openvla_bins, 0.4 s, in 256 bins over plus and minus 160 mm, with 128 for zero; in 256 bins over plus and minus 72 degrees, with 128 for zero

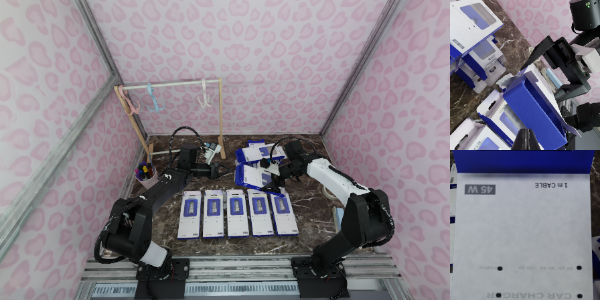R 167 131 818, -75 39 54, 7 -76 65, 89. L 10 86 788, 94 5 35, 35 3 -94, 0. Camera 876, 0 -64 -77

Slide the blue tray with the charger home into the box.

125 130 127 127 128 127 226 133 135 126 69 125 110 0
